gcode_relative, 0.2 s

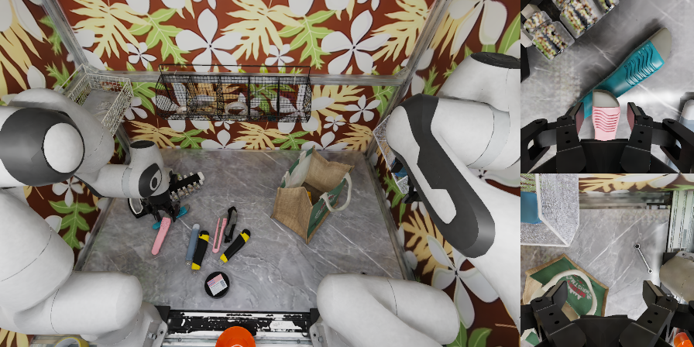R 270 -411 381, 4 -2 -100, -100 0 -4, 85. L 354 300 37, -22 1 -98, -8 -100 1, 49. Camera -114 -61 887, 63 0 -77, 2 -100 1

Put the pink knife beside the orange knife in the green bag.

T2 G91 G1 X-0.1 Y0.6 Z-0.4 A0.0 B0.0 C0.0 S45.1
